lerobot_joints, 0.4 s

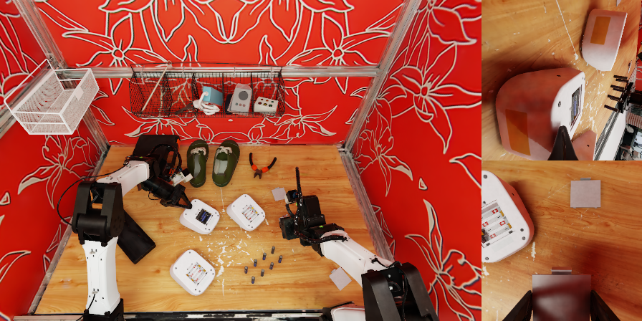R joints 14 77 34 -10 -5 0, 314 -215 71, 57 22 -79, 27 -96 -7, 53. L joints -6 127 96 -65 45 18, 386 144 66, -14 -70 -70, -30 -64 71, 0. Camera -110 -45 873, 67 0 -75, 0 -100 0
{"right_j1.pos": 14.1, "right_j2.pos": 76.8, "right_j3.pos": 34.4, "right_j4.pos": -10.4, "right_j5.pos": -5.0, "right_j6.pos": 0.5, "right_grip.pos": 56, "left_j1.pos": -5.7, "left_j2.pos": 127.4, "left_j3.pos": 96.1, "left_j4.pos": -65.1, "left_j5.pos": 45.2, "left_j6.pos": 18.2, "left_grip.pos": 0}

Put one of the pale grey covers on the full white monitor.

{"right_j1.pos": 23.8, "right_j2.pos": 82.8, "right_j3.pos": 38.6, "right_j4.pos": -3.9, "right_j5.pos": -7.7, "right_j6.pos": -2.7, "right_grip.pos": 13, "left_j1.pos": -5.8, "left_j2.pos": 128.0, "left_j3.pos": 94.8, "left_j4.pos": -65.0, "left_j5.pos": 41.8, "left_j6.pos": 18.2, "left_grip.pos": 0}
